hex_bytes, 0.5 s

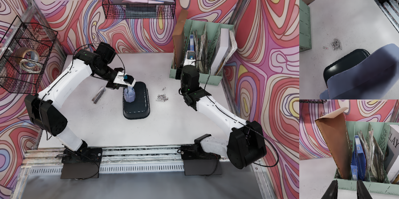R 178 607 567, 12 18 98, 99 -1 -12, 28. L -110 638 452, 63 78 -2, -37 28 -88, 6. Camera 882, -1 86 51, 100 1 0

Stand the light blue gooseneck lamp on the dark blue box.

800800800800800800B1C7A082D88D7F5804816FFF
